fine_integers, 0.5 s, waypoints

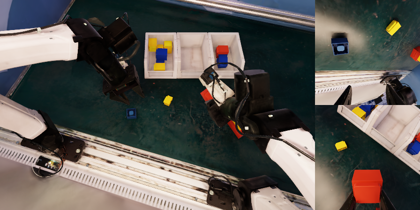R 237 -152 134, 51 42 -75, 78 -60 19, 31. L 186 80 126, -10 -47 -88, 51 -78 36, 50. Camera -87 -78 699, 42 13 -90, 28 -96 -1
23740,-15180,13386,-24868,-13270,-10399,3092,18565,7994,12644,25874,6783,-3060,4958

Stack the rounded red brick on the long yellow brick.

23149,-21320,12168,-27346,-13149,-5561,0,18779,9276,10619,28221,7068,639,5032
